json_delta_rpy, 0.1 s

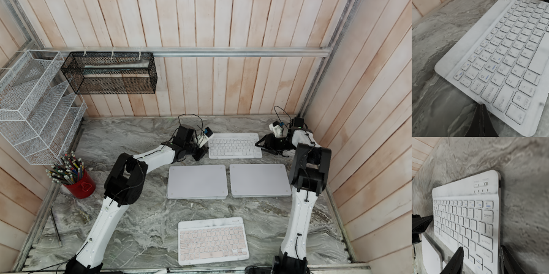R 534 -329 27, 38 65 -66, 0 -71 -70, 41. L 539 -79 13, 45 -64 -62, -84 -55 -4, 0. Camera -119 -60 908, 63 -2 -78, -2 -100 0

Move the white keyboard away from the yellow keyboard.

{"right": {"position": {"x": -0.2, "y": 3.3, "z": 2.0}, "rotation": {"roll": 2.8, "pitch": 0.4, "yaw": 0.2}, "grip": 0.45}, "left": {"position": {"x": 0.7, "y": 1.2, "z": 0.8}, "rotation": {"roll": 0.2, "pitch": 0.3, "yaw": -0.1}}}
